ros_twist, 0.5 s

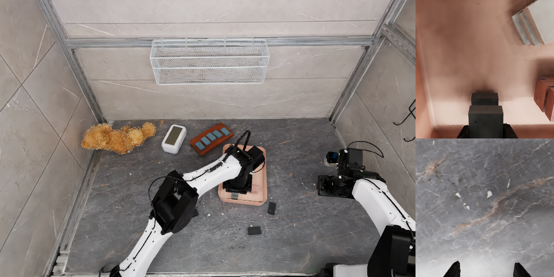R 308 -368 100, 41 -6 -91, -11 -99 1, 44. L 336 -51 43, 14 -2 -99, -14 -99 0, 24. Camera -122 55 885, 65 0 -76, -1 -100 -1

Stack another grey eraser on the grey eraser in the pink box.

right_twist: {linear: {x: -0.002, y: 0.000, z: 0.000}, angular: {x: 0.00, y: 0.00, z: 0.00}}
right_gripper: {position: 0.044}
left_twist: {linear: {x: 0.001, y: 0.000, z: 0.000}, angular: {x: 0.00, y: 0.00, z: 0.00}}
left_gripper: {position: 0.010}
